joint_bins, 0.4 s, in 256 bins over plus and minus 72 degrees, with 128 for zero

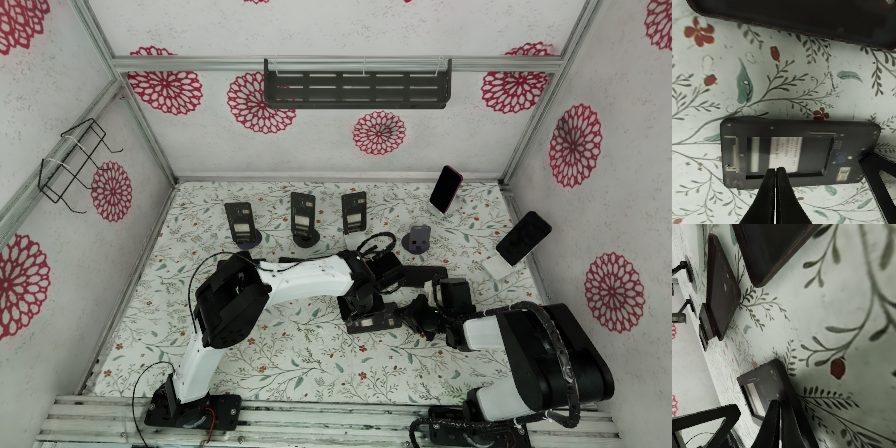R joints 11 86 16 17 -36 55, 250 -154 19, 39 67 -63, -31 -55 -78, 1. L joints -58 122 91 -51 -3 -75, 234 -60 39, 11 -9 -99, 27 -96 11, 1. Camera -148 -35 867, 63 5 -78, 6 -100 -2

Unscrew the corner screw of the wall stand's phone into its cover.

128 128 128 128 128 128 3 132 130 122 168 133 187 0
